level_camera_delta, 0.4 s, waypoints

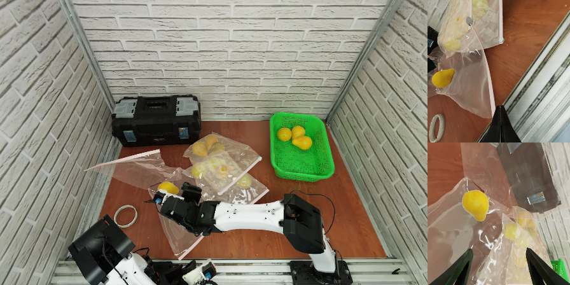R -110 747 365, -30 55 78, 36 -69 63, 72. L -68 811 143, 26 62 74, 56 53 -64, 0. Camera 883, 0 78 63, 100 0 0

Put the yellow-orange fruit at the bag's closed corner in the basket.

R444556501509498505501 L500500500500500500500
